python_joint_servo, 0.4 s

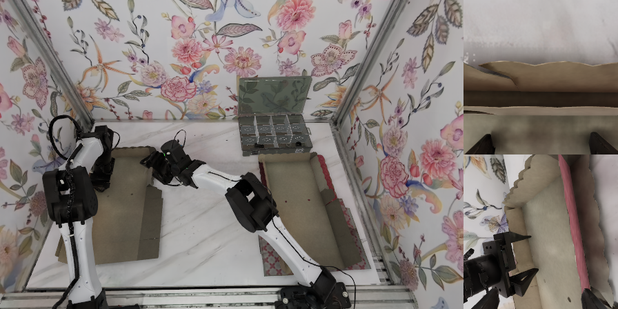R joints 43 150 120 0 -18 79, 476 203 81, 39 79 -48, -21 -43 -88, 69. L joints 4 143 120 -66 -19 -86, 479 393 19, 0 33 -94, 100 0 0, 79. Camera -108 -28 900, 60 -8 -79, -11 -99 2
right.servo_j([0.754, 2.615, 2.100, 0.004, -0.320, 1.386])
right.gripper.move(0.069)
left.servo_j([0.064, 2.503, 2.095, -1.147, -0.333, -1.502])
left.gripper.move(0.079)

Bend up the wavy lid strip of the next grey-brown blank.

right.servo_j([0.774, 2.674, 2.177, -0.037, -0.307, 1.399])
right.gripper.move(0.070)
left.servo_j([0.066, 2.514, 2.081, -1.131, -0.321, -1.499])
left.gripper.move(0.080)
